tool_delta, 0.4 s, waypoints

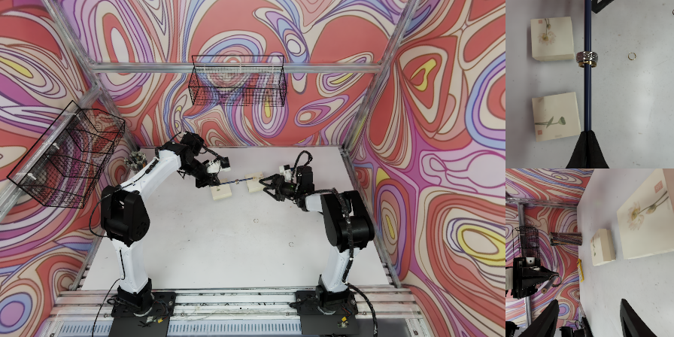R 46 761 530, -88 29 38, 30 95 -3, 59. L -145 721 516, 53 85 7, 16 -2 -99, 5. Camera 878, 0 77 63, 100 0 0

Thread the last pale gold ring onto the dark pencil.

R459513486451493447489 L500500500500500500495
